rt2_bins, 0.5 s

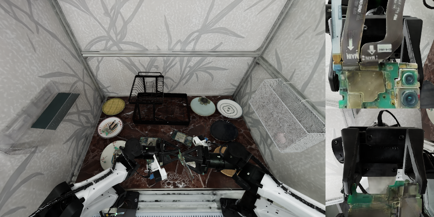R 134 0 268, 4 99 -10, -20 -9 -98, 60. L 158 31 257, -1 -100 8, -22 -7 -97, 53. Camera -42 80 795, 64 4 -77, 6 -100 0

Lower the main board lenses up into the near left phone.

0 127 128 128 128 128 127 113 127 128 128 128 128 130 0
